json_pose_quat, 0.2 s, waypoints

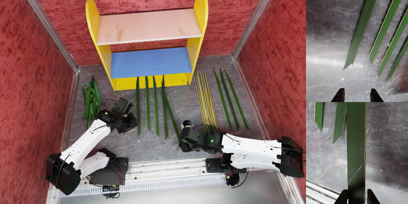R 93 -84 66, 21 37 -91, 24 -92 -32, 20. L 181 180 113, 23 -28 -93, 39 -85 35, 30. Camera -150 47 968, 48 3 -88, 1 -100 -2
{"right": {"position": [0.093, -0.084, 0.066], "rotation": [0.177, -0.971, -0.103, -0.125], "gripper": 0.020}, "left": {"position": [0.181, 0.180, 0.113], "rotation": [0.165, 0.958, 0.218, 0.082], "gripper": 0.030}}

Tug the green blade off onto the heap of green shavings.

{"right": {"position": [0.082, -0.079, 0.083], "rotation": [0.248, -0.944, -0.193, -0.097], "gripper": 0.000}, "left": {"position": [0.184, 0.136, 0.120], "rotation": [0.243, 0.930, 0.248, 0.121]}}
